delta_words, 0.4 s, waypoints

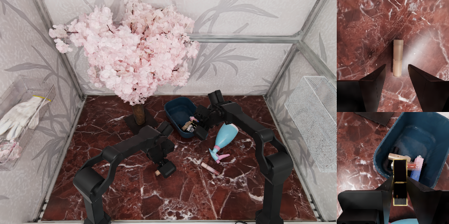R 156 776 563, -43 85 30, 50 -5 86, 19. L -27 825 378, 16 99 -2, 60 -12 -79, 39. Camera 874, 1 77 64, 100 -1 0

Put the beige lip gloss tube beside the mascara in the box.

R left 67 up 4 away 76 tipaway 1 cw 16 tipleft 7 close 13 L right 0 close 1
